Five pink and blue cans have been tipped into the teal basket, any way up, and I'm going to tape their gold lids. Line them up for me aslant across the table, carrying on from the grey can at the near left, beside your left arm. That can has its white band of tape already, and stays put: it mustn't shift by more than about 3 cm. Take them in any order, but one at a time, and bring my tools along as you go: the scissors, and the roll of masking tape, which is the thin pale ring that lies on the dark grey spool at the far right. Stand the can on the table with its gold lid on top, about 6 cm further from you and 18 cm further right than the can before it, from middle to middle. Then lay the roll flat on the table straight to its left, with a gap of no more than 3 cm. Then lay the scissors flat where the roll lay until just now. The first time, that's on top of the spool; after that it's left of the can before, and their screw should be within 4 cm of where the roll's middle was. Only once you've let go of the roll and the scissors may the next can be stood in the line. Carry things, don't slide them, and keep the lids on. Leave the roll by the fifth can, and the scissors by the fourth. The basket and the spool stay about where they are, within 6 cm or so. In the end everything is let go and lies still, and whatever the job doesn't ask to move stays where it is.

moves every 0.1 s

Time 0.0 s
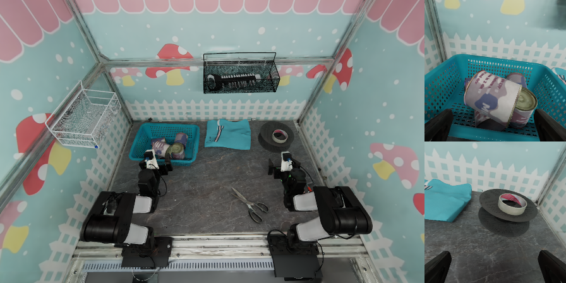C552 R590691374501521598599485502093 L439685374497512599599491504094

R505499508496500501460 L502493502497493498491
R509498516491501501460 L504487504493486497491
R513495525487501502461 L505479506491480495495
R514493529485500503481 L500477507489475494500
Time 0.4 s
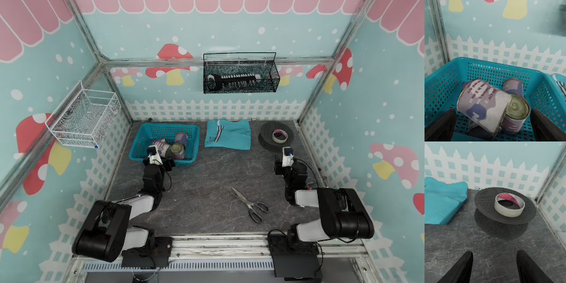C552 R593689380503527596599486501041 L443677376489514598598488513085

R514500528480500503490 L493490503485471494500
R514508526475500504500 L491498500482470495500
R514511526473499504500 L491499498481470496500
R515515526470499505500 L492496497482470496500
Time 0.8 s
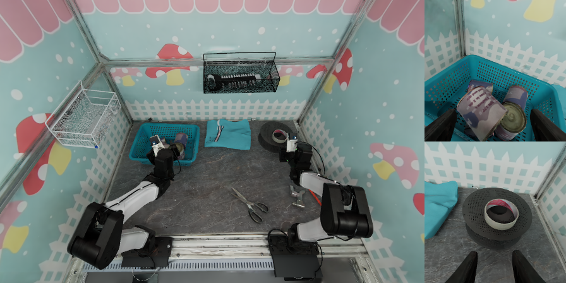C552 R599685392504542591599489501036 L445670379468527591591483537085

R515518523469499505500 L495500497483471496500
R514517522469500505500 L497503496483472497500
R514515520470500505500 L498511496483472498500
R514514518470500505500 L499515495484473498500
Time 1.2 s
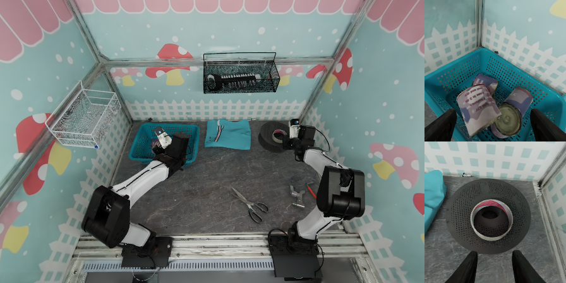C552 R605685404504562578600493501036 L448668384450541577579484560085

R514514515471500505500 L498521493484473498500
R512514511473499505500 L496524489485474499500
R506514502479499504500 L493518486488479500500
R504514498481499504500 L493516485489481501500
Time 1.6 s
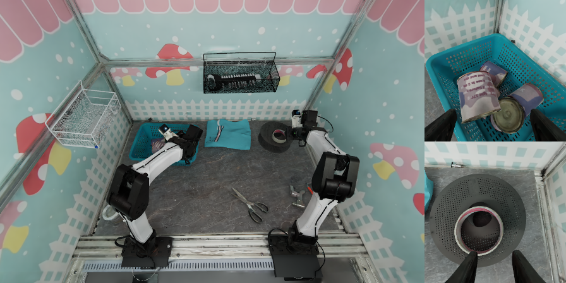C552 R610686411503577564600496501036 L450675385439553559563488577085

R502511498483499504500 L493512486490482501500
R504507504485499504500 L496510491491483501500
R504506501488499503500 L496509489492487502500
R503507498489499503500 L495509487492488502500
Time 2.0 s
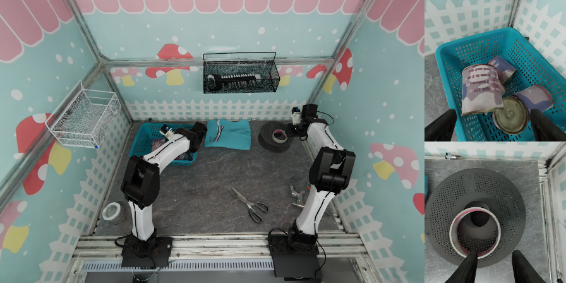C552 R612686414501583556600498501036 L451678386432557547551491585085

R502507497490499503500 L496508488492490502500
R502505501491499503500 L499509492492490501500
R502504502491499502500 L499510492491490501500
R503504502492499502500 L499510491490490501500
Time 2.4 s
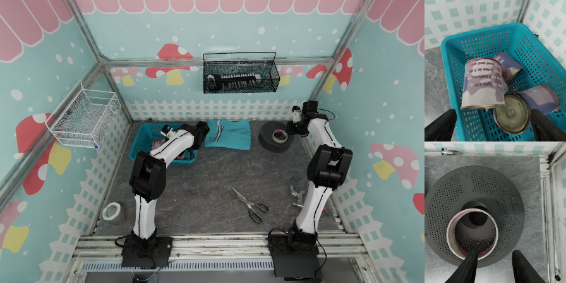C552 R613686416501586551600499501036 L452680386430560538543493590085

R502505499493499502500 L497508490491492502500
R501506496494499502500 L495505488492494503500
R500506494495499502500 L494502488493497503500
R499505496496499502500 L495500490494498503500
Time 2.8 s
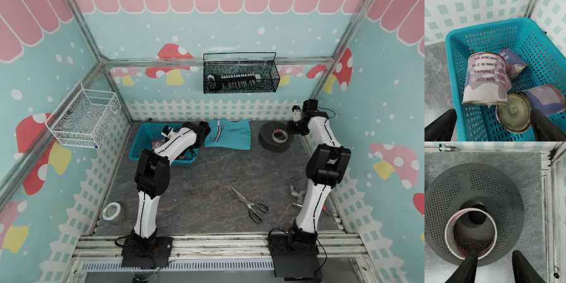C552 R613687416500588548600499501036 L452682386429562533539495592085

R499504498497499501500 L496500492495499503500
R499503499 L496499493495499504500
R499503499 L496500494496499503500
R499502498 L497501495497500503500
